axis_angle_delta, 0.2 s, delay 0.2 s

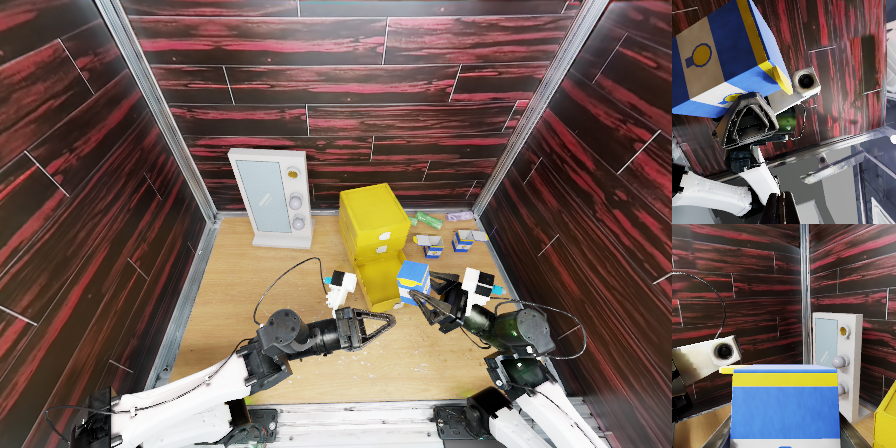R 198 -118 381, 49 84 24, 87 -49 -5, 49. L 119 -42 387, 13 -97 20, -23 16 96, 0. Camera -76 60 882, 66 -2 -75, -2 -100 1

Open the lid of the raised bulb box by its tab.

right position: -3.0 -0.5 2.4; rotation: 0.66 -0.69 0.29 10.5; gripper: 4.7
left position: 0.0 -1.2 2.3; rotation: -0.97 0.23 -0.06 7.6
